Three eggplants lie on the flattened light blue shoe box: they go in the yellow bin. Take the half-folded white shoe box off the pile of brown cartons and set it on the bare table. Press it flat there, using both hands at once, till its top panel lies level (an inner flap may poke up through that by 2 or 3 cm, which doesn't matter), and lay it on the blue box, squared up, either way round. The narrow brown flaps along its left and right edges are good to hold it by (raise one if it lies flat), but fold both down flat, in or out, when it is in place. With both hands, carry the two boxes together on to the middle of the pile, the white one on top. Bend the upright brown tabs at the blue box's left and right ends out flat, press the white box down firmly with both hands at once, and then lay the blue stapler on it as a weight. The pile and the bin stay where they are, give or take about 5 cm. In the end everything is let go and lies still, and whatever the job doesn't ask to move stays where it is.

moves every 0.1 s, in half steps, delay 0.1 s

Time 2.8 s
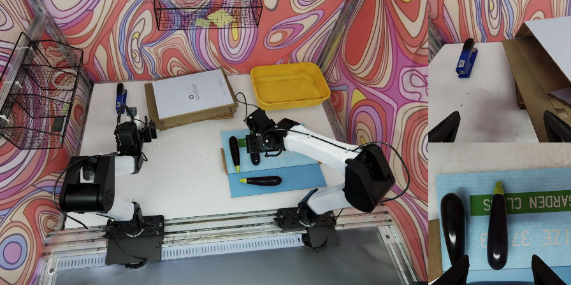C560 R540705365497591541600499508068 L422703390487538591599505513090

R498494498
hold
hold
hold
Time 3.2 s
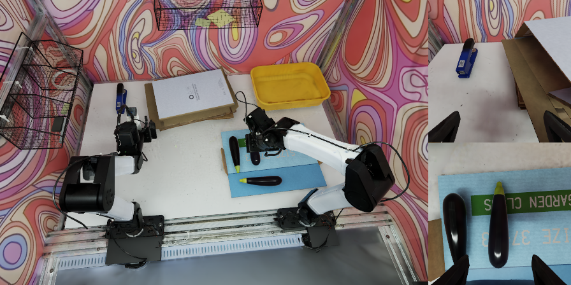C560 R540705365498592540600499507068 L422703390487538591599505513090

hold
hold
hold
R489522515506502504495
R480546529511502509495
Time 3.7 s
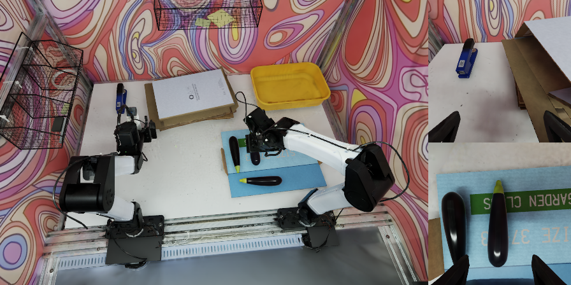C560 R539705365498592540600499507066 L422703390487538591599505513090

R480544527510502507491
R493556516506502502494
R497550510504502502500
R504554502502502500500
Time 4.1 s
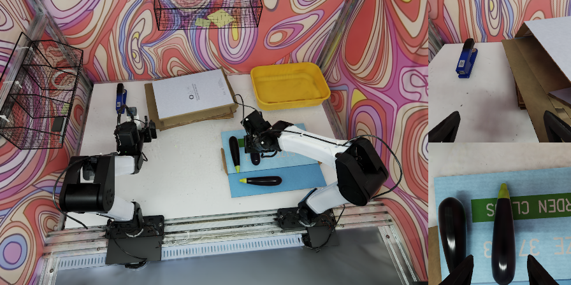C560 R537712368496591542600501507058 L422703390487538591599505513090

R506552498500502498500
R506544500
R506536500500502498500
R508532499
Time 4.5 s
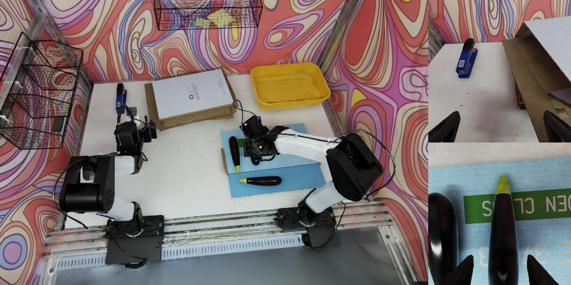C560 R537719367497591541600500506058 L422703390487538591599505513090

R508528497
R510528495
R510530495
R510530495498500498500
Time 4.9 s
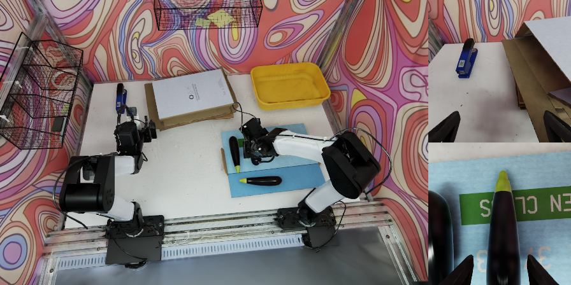C560 R538722367497591541600500506058 L422703390487538591599505513090

R510524495
R510518497
R510514497
R510514495500500498495
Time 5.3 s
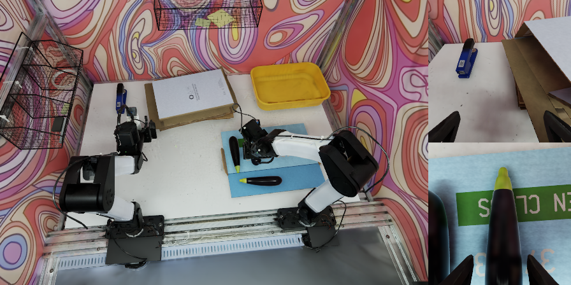C560 R537723367497591541600500506058 L422703390487538591599505513090

R511514493498500496495
R513514493498500496490
R510512495500500498490
R508506499500500498490
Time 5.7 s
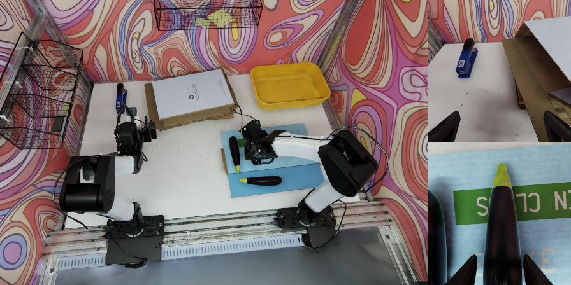C560 R538724366498592540600500506046 L422703390487538591599505513090

R502502500500500498490
R498496504502500500490
R498496504502500500490
R500496504502500500490
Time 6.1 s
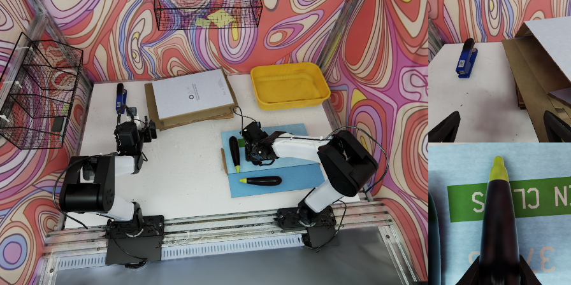C560 R539725366498592539600499506034 L422703390487538591599505513090

R500496504502500500490
R500496504502500500490
R500496504502500500490
R500496504502500500495
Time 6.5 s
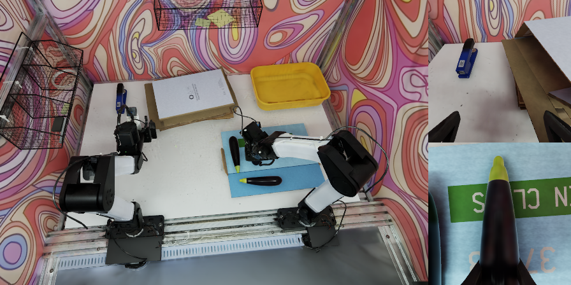C560 R539725366498592540600499506030 L422703390487538591599505513090

R500496502502500500495
R498498502502500500495
R498498502500500500505
hold
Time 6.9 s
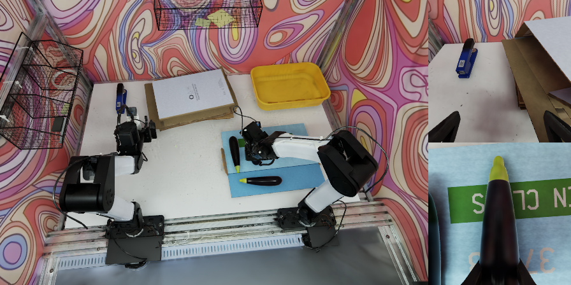C560 R539725366498592540600499506030 L422703390487538591599505513090

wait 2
R513468489496500498500
R530440476492498493500
R535396480496498500500
R541370491500498504500
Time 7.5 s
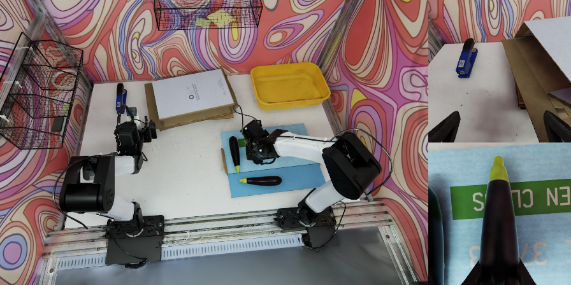C560 R540717365499592540600498507030 L422703390487538591599505513090

R561386520500498504500
R577416540496494502500
R583462544492492497500
R569486541490488497500
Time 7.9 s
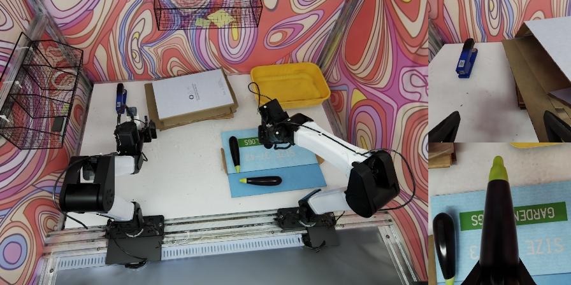C560 R552699375498589545600501501030 L422703390487538591599505513090

R551496542492484499500
R528500532492484499500
R529496538496486502500
R533492544498488504500
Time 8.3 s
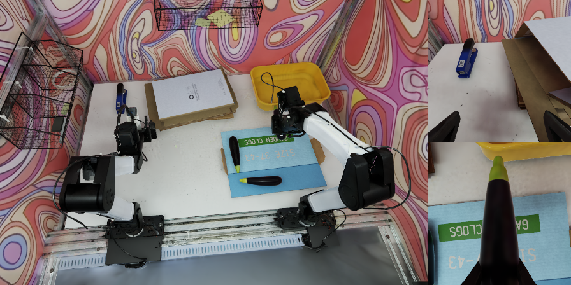C560 R561698381499590543600499504030 L422703390487538591599505513090

R544490555498490504500
R533494542498492504500
R529494542498490504500
R533494544498490506500
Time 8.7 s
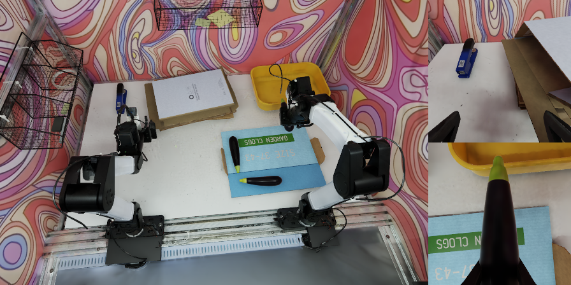C560 R569697389500591542600498505030 L422703390487538591599505513090

R544492557500492506500
R535494543500492504500
R529496542500490506500
R531496548500490506500
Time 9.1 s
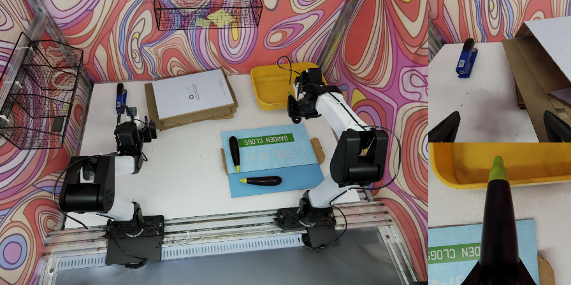C560 R577696398500590543600498505030 L422703390487538591599505513090

R542494561500492506500
R533498544498494506500
R527502544498492506500
R525504548498492506500
